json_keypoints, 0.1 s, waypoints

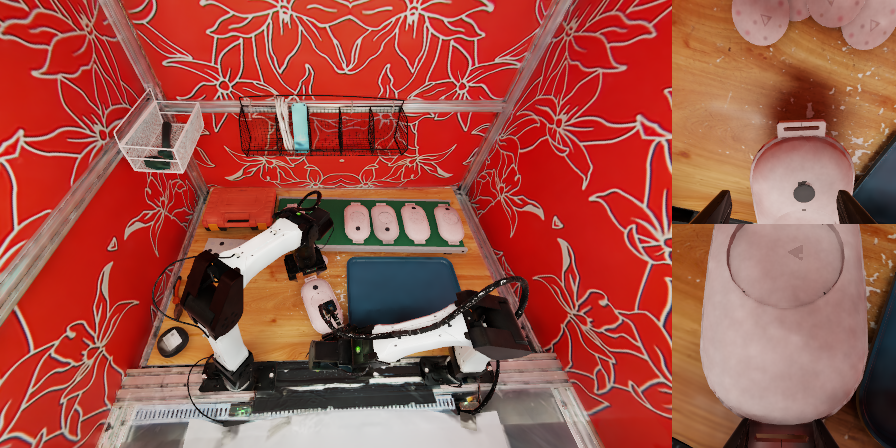R 92 42 58, 55 23 -80, 39 -92 0, 37. L 251 122 116, 0 0 -100, 32 -95 0, 65. Camera -150 61 856, 63 -4 -78, -3 -100 2
{"right": {"points": [27.0, 13.9, 154.9, 81.4, 68.2, 58.4, 103.5, 15.7, 58.2]}, "left": {"points": [251.6, 122.3, 236.1, 264.8, 81.6, 116.2, 237.8, 162.2, 116.0]}}

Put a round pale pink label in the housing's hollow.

{"right": {"points": [27.2, 13.0, 154.7, 83.9, 62.3, 58.6, 101.0, 21.8, 58.0]}, "left": {"points": [280.8, 152.9, 219.8, 279.3, 110.7, 99.8, 281.4, 195.3, 99.8]}}
